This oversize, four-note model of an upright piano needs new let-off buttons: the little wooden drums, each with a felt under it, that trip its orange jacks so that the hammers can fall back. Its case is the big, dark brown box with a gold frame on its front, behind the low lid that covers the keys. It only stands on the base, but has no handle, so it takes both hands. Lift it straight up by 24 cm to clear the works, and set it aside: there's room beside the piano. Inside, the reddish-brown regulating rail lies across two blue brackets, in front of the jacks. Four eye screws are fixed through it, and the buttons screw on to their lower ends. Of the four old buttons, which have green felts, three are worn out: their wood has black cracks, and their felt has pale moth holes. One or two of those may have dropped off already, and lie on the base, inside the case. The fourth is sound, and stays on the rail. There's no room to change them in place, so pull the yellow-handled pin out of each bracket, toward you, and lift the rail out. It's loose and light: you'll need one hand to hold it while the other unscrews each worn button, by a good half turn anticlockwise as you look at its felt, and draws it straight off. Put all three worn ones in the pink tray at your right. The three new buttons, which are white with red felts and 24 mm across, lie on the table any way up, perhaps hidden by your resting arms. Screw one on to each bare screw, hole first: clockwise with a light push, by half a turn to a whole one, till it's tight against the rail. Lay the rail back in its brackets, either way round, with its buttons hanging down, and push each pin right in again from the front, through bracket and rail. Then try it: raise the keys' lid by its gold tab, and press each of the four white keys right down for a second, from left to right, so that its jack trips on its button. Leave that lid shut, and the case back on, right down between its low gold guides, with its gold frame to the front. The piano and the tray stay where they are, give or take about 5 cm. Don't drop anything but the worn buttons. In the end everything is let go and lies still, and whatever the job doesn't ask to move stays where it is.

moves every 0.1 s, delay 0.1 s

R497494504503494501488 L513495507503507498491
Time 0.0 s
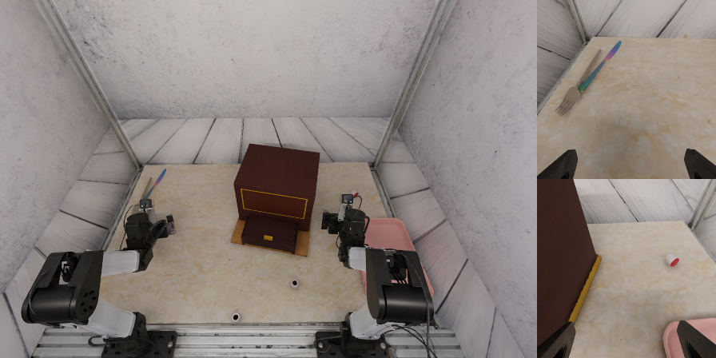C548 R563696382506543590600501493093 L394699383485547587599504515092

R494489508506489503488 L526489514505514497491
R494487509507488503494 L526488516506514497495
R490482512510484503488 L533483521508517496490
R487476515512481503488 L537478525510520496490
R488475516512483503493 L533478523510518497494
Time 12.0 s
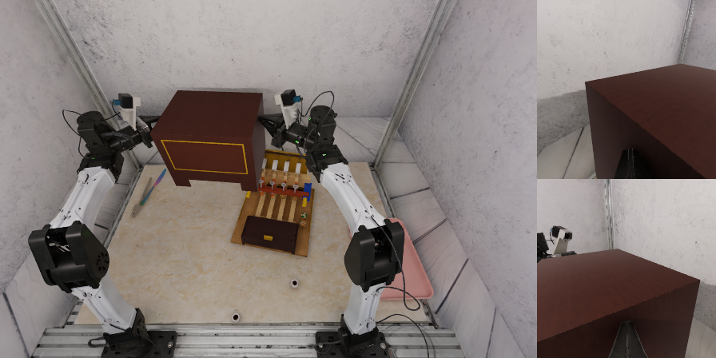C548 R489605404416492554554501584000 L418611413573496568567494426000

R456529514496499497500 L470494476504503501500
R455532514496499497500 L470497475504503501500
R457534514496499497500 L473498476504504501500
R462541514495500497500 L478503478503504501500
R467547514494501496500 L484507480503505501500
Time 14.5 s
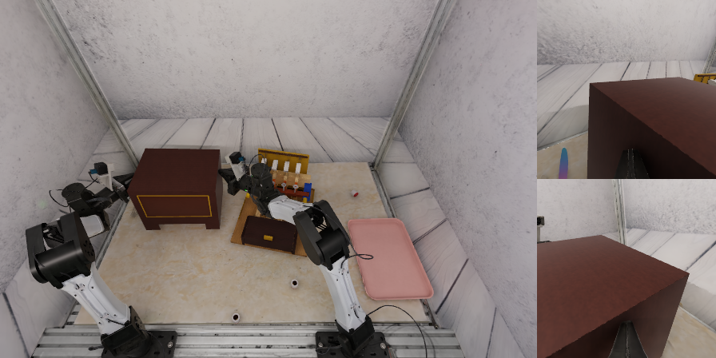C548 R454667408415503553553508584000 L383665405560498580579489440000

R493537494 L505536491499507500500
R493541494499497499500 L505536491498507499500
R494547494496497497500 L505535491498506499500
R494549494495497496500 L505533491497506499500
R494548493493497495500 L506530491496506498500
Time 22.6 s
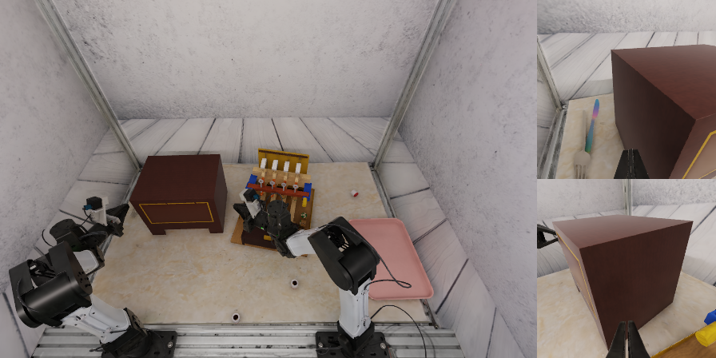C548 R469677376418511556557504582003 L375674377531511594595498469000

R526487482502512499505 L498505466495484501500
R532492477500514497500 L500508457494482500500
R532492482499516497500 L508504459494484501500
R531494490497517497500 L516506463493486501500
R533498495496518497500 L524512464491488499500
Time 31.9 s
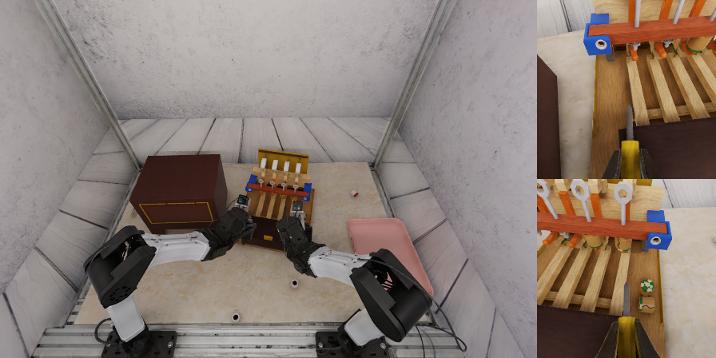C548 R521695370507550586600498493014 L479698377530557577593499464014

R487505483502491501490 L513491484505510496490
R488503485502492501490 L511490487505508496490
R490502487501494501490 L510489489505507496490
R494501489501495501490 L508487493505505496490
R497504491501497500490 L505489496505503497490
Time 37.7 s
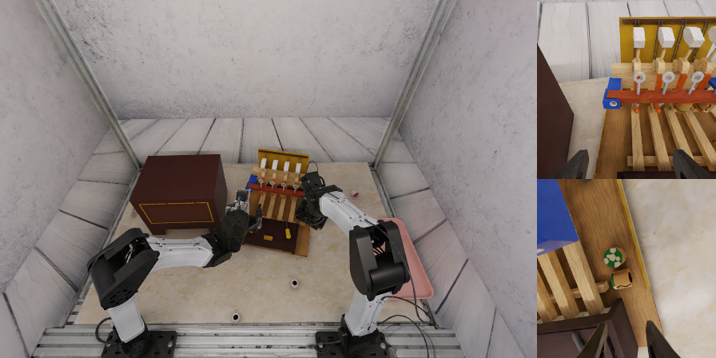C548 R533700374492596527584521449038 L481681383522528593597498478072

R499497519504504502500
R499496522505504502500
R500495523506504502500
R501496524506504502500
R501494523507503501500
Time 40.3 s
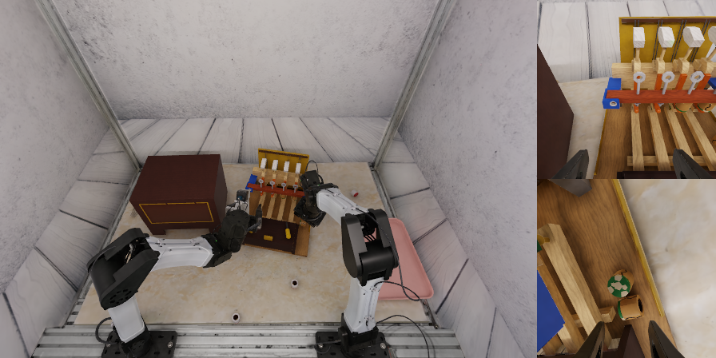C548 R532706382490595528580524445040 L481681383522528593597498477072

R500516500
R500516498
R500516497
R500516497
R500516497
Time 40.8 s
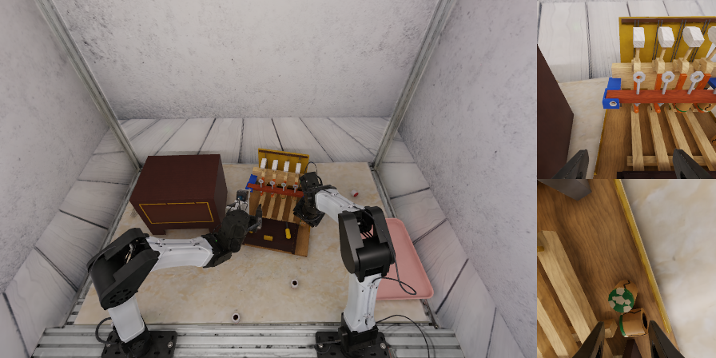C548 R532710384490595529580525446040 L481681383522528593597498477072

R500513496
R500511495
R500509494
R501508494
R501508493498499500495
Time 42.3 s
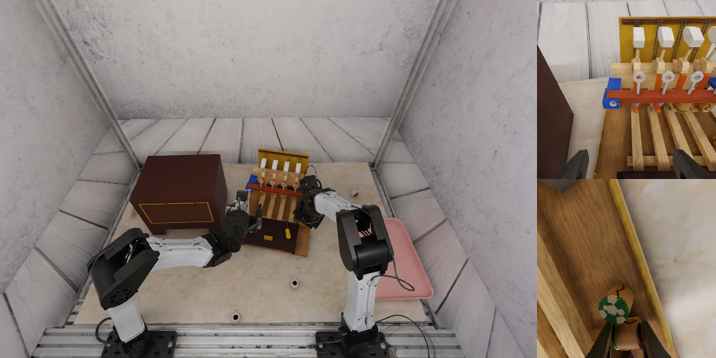C548 R532713384490595528580524445026 L481681383522528593597498477072

R500501499500500500505
hold
hold
R501486495
R503471492
R513459490500498499500
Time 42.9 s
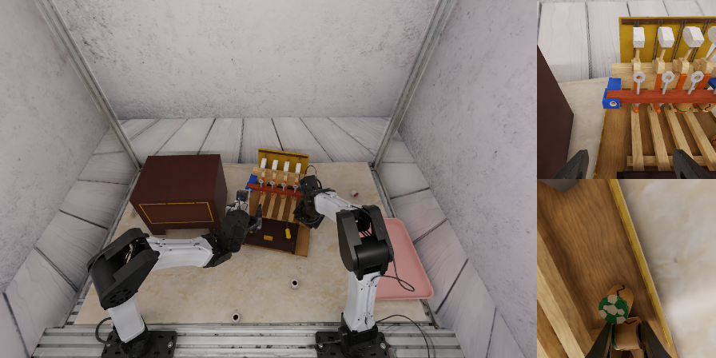C548 R533713383490596527580524445026 L481681383522528593597498477072

R523447491502496498500
R535454498504494496500
R542466503505492494500
R544480503504490493500
R530485503503491494500
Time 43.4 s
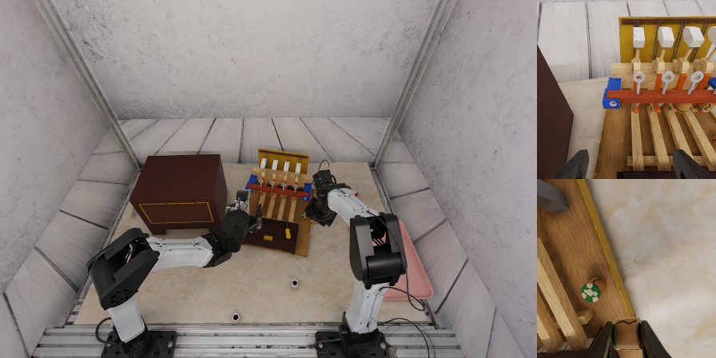C548 R546704380494596527584520449026 L481681383522528593597498477072

R530486500504490493500
R534487498504489492500
R542488497504488491500
R535486501505491493500
R535486500505490492500
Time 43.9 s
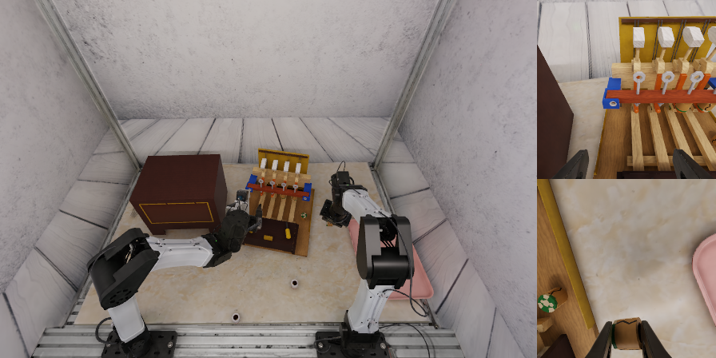C548 R560705377498597526589513457026 L481681383522528593597498477072

R536486498505489492500
R541487496504488491500
R534486498505491492500
R533486497504490492500
R534487494504489491500
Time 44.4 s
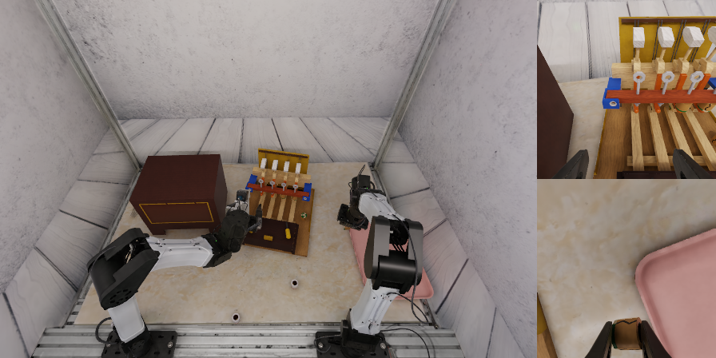C548 R573706374503597525594506466026 L481681383522528593597498477072

R540487492504488490500
R534486494504491492500
R532492494503490492500
R529497494502489492500
R529502491501489492500
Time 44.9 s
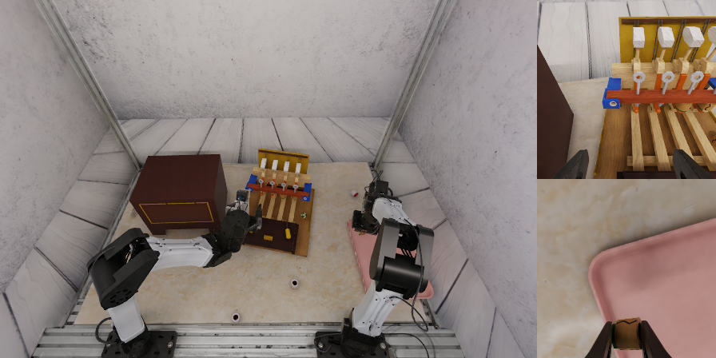C548 R585708368507597525597499477026 L481681383522528593597498477072

R525499494501492493500
R517502500501494495500
R510505505502495497500
R506509505501497498500
R504511503
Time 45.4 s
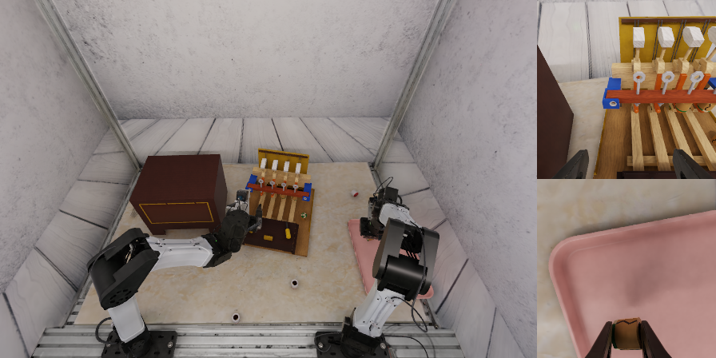C548 R592712365510597524598494483026 L481681383522528593597498477072

R504508504
R505505505501499499500
R506504505
R506506504
R506509503499500500500
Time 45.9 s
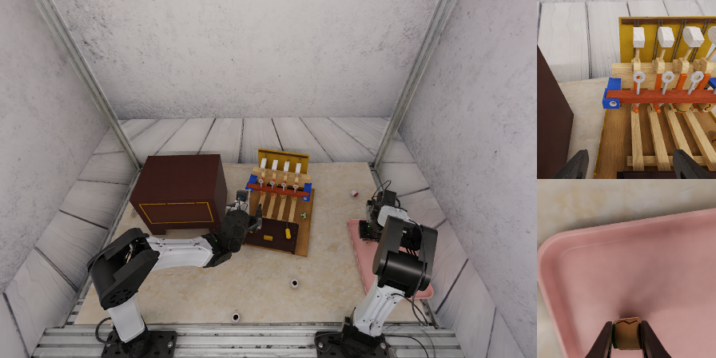C548 R592715365510597524599493485026 L481681383522528593597498477072

R505510501
R504510501
R504509501
R504509500
R504509500
R504510500
R504509500
R504509500
R504509500
R504509500
R504509500
R504509500
R504510500
R504509500
R504509500498501500514
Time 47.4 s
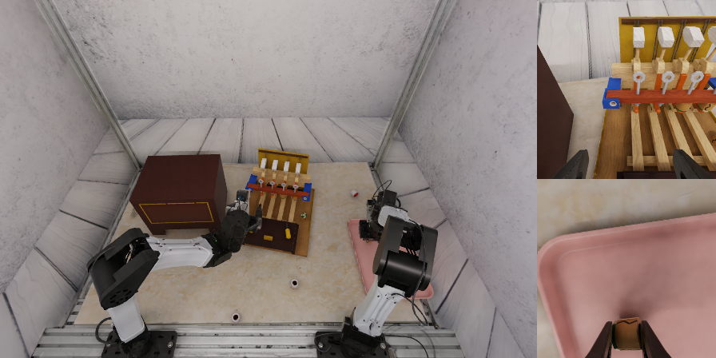C548 R592715366510596524599493486026 L481681383522528593597498477072

R504509500498501500513
R503508499498501500508
R502498501
R502497502
R502497502
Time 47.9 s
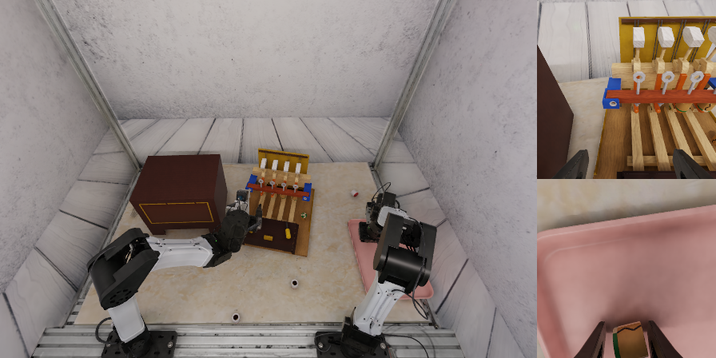C548 R593718365509597522599494485038 L481681383522528593597498477072

R500475503501500500500
R498453505500499501500
R488448514505496502500
R477449523511492502500
R472464519511491503500
R461480522513488504500
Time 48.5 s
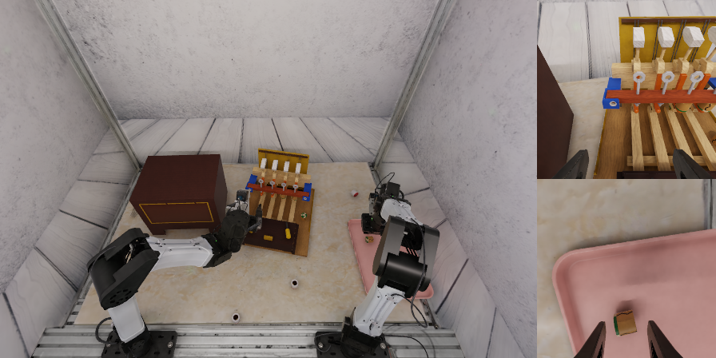C548 R591706370510596527599493488038 L481681383522528593597498477072

R458489527516487505500
R463490526516489504500
R461489527519488505500
R458486530521487505500
R463485526519488505500
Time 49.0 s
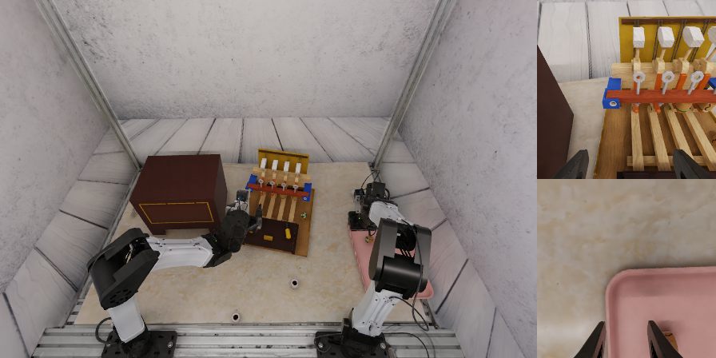C548 R579709376503592539600497500038 L481681383522528593597498477072

R459482527521487506500
R456481526523486506500
R461481521520488505500
R456478521521486506500
R454475521523485507500
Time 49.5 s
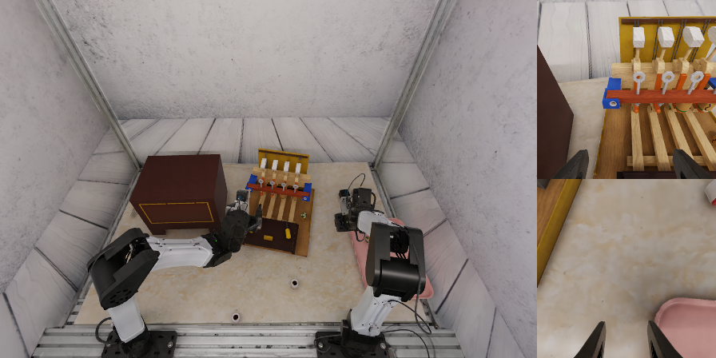C548 R567710381493585552599500513038 L481681383522528593597498477072

R461476517520487506500
R456474514520485507500
R453471514522484507500
R458473511520486506500
R458472508519485507500
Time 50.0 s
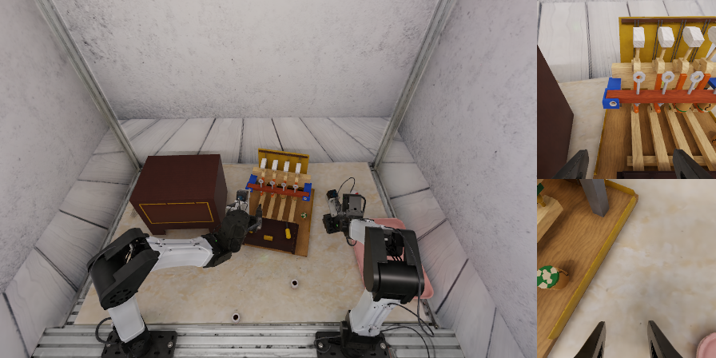C548 R553709383481575563596502528038 L481681383522528593597498477072

R462471508519486507500
R463471506518487506500
R466472505517488506500
R472478505514490505500
R478483505513492504500
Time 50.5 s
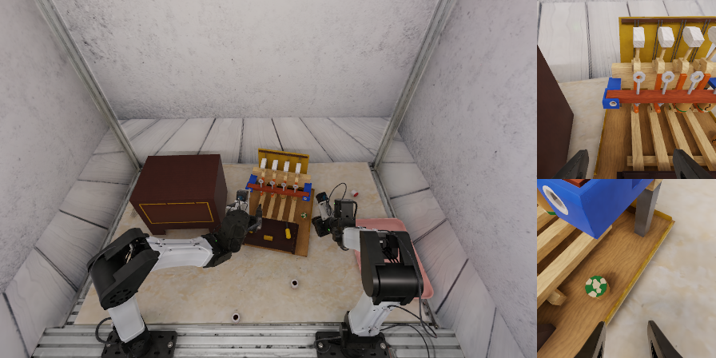C548 R544708383471566569593501538038 L481681383522528593597498477072

R481487504511493504500
R482491503509493504500
R483494503508493504500
R483496502507493503500
R482497501506493503500
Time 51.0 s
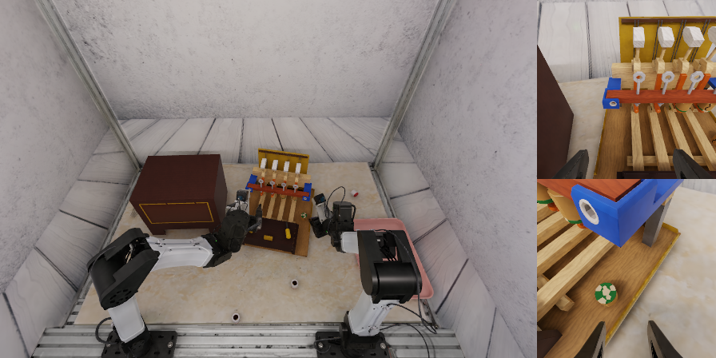C548 R542708384468561572592500540038 L481681383522528593597498477072

R483495501506494503500
R485492502505494503500
R487491501505495503500
R488490502504495503500
R488491501504495503500
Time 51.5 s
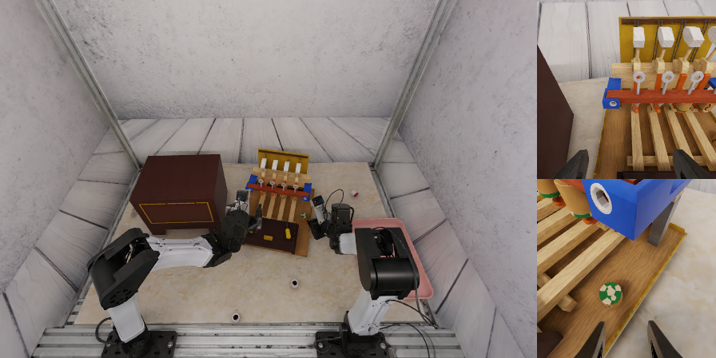C548 R541709384467560573591499541038 L481681383522528593597498477072

R488492501504495503500
R490493501503496502500
R493495500502497501500
R497497500
R499498500
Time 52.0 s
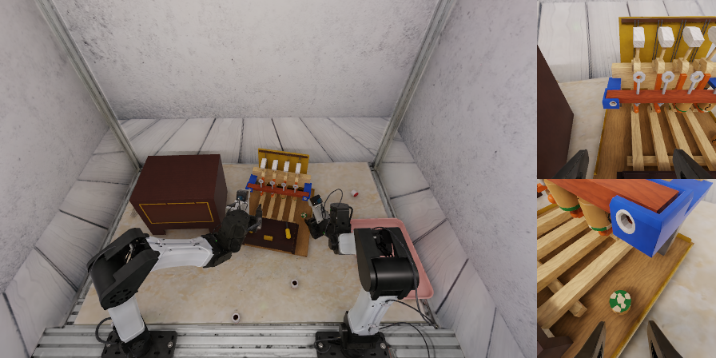C548 R538707384463557573589500545038 L481681383522528593597498477072

hold
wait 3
R496504505
R491509510
R489513514
R491515518
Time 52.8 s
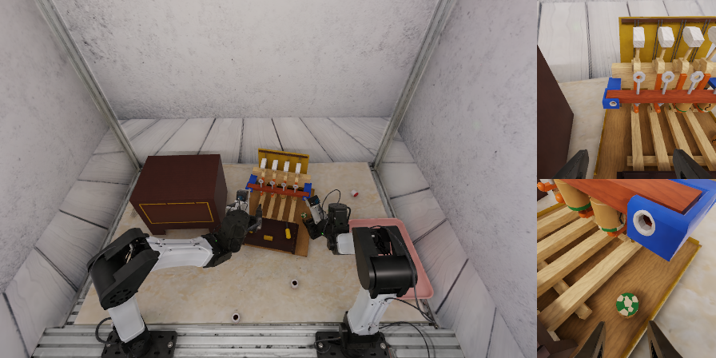C548 R534710384460558571588501548038 L481681383522528593597498477072

R495509521502504500500
R498505522503504501500
R500501518502504501500
R503499514502504501500
R503498510501504500500
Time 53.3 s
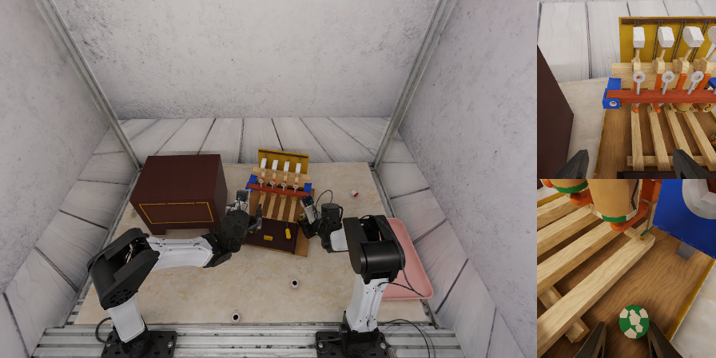C548 R532714388460557572588500548038 L481681383522528593597498477072

R503499508501504500500
R503500507500503500495
R504500507500503500495
R503500506500503500490
R503501504500502500490
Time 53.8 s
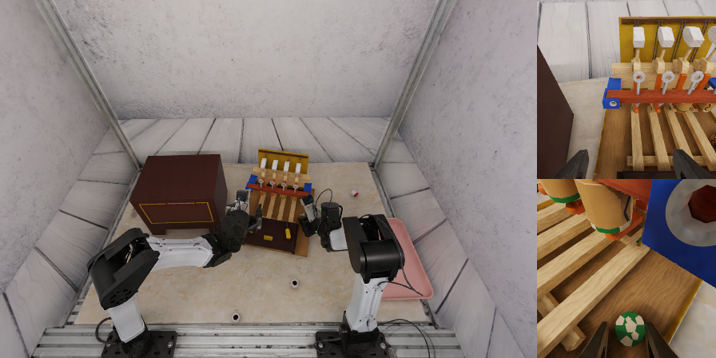C548 R532713390462556573588500547031 L481681383522528593597498477072

R502501502500502500490
R501501501500501500490
R501501500499501500490
R501501500499500500495
R501501500499500500495
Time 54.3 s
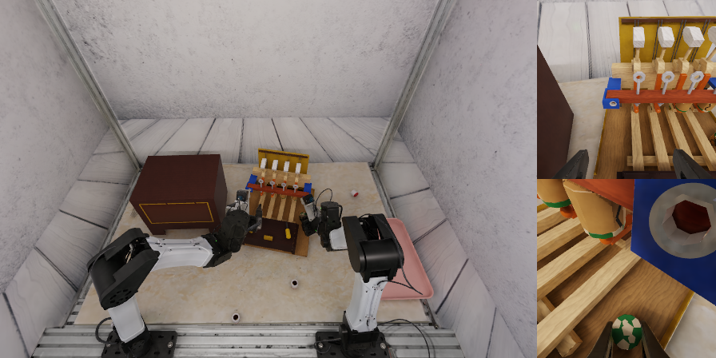C548 R533713391462556574589500546024 L481681383522528593597498477072

R506491490499500500495
R511482480499500500505
R522476474496503499500
R531472472495506499500
R525482479495504499500
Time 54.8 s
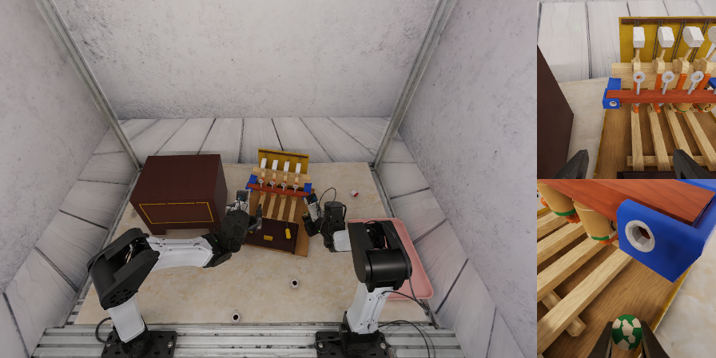C548 R538705387466556575591500542024 L481681383522528593597498477072

R529499480490508499500
R533513482485511499500
R528513484487509499500
R534505488489512499500
R536498490490514499500
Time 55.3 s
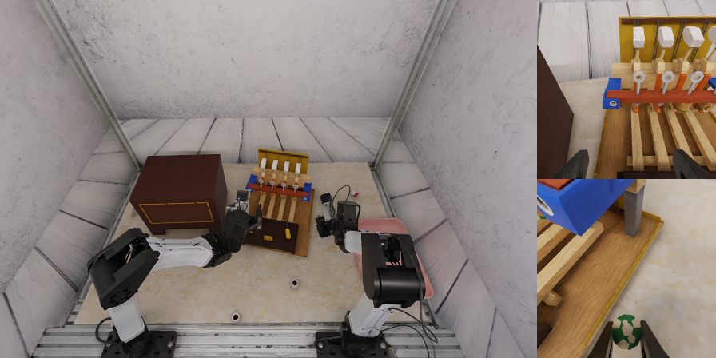C548 R549708382476567570596504529024 L481681383522528593597498477072

R529493494493511500500
R533493491492513500500
R535495486490515500500
R528496487491512500500
R529495485491512499500 L513500508
